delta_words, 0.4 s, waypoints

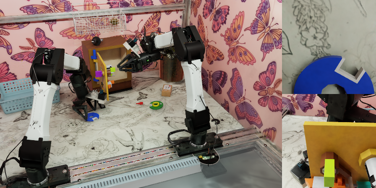R -96 488 1074, -91 20 -35, -36 -2 93, 29. L -247 687 996, 27 95 -16, -29 -8 -95, 85. Camera 715, 0 51 86, 100 0 0

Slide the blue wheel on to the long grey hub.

R tipaway 0 open 1 L right 5 down 9 near 3 tipleft 1 open 1
